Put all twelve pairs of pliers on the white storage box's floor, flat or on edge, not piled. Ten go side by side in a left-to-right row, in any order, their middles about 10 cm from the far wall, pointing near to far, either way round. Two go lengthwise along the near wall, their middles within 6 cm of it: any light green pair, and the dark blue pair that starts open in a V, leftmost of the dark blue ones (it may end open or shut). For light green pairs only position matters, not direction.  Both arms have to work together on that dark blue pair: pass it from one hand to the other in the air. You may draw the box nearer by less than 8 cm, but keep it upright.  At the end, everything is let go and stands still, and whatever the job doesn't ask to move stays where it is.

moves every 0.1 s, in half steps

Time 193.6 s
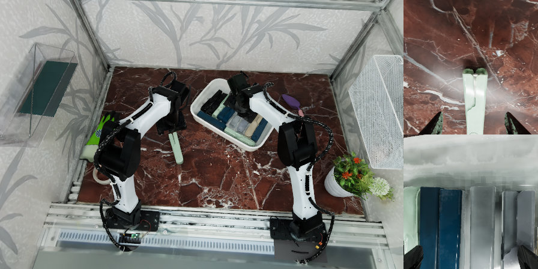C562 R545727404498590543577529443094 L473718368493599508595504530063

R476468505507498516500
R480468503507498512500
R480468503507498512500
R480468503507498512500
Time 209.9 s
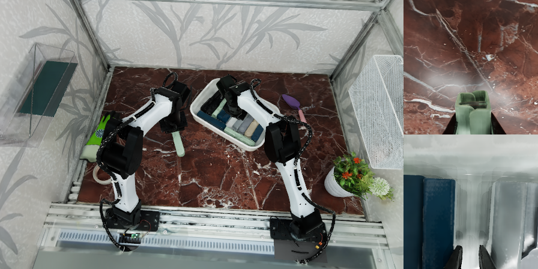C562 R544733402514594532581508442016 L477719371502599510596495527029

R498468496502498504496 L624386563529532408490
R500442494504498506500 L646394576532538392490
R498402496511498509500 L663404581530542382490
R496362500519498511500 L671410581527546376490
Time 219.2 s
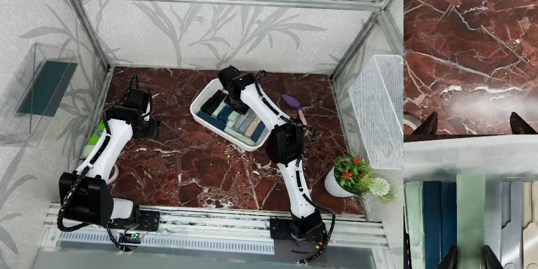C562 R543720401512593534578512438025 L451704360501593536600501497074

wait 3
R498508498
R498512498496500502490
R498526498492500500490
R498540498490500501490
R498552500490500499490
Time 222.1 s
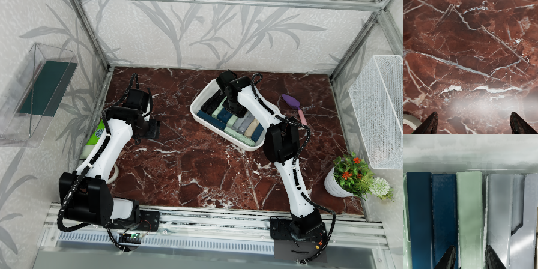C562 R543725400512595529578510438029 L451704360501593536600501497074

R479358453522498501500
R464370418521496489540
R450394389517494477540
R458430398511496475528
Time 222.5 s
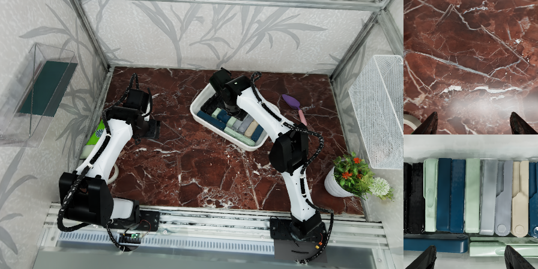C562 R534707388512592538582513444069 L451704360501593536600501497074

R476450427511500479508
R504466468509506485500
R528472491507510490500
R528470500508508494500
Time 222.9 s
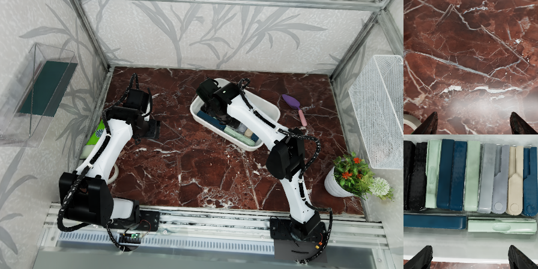C562 R530706381517590540583509445074 L451704360501593536600501497074

R522472501508506496500
R520472501508506496500
R520472501508506496500
R516474501506504498500
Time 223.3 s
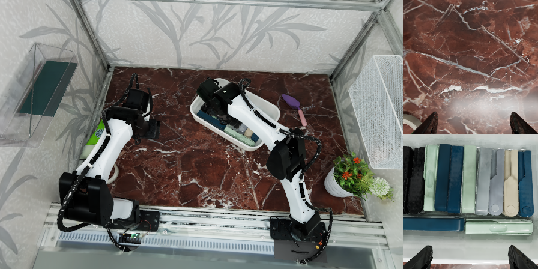C562 R531704381519589541582509444074 L451704360501593536600501497074

R512480501
R506490502
hold
R498504500
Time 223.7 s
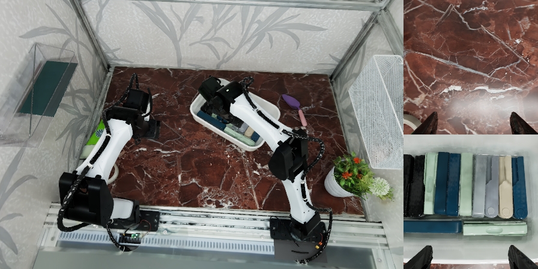C562 R533702381519588542582509443074 L451704360501593536600501497074

R496502500
R496504500
R496504500
R496502500
R496502500
R496502500
R496502500
R496502500
R496502502
hold
R498504502
R498506500
R500508498
R500508498
R500508498
R500508498
R500508498
R500508500
R500506500
R500506498
R498506498
R500506498
R500506500
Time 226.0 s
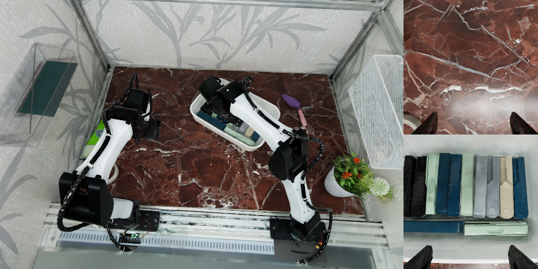C562 R533701381519588543582510443075 L451704360501593536600501497074

R500506500
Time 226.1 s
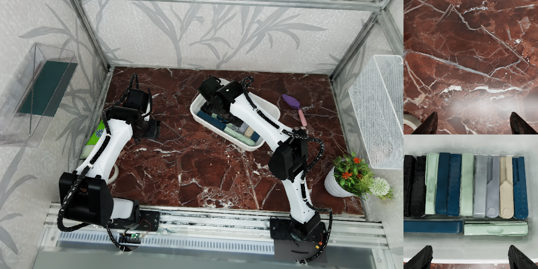C562 R533701381519588543582510443075 L451704360501593536600501497074

done
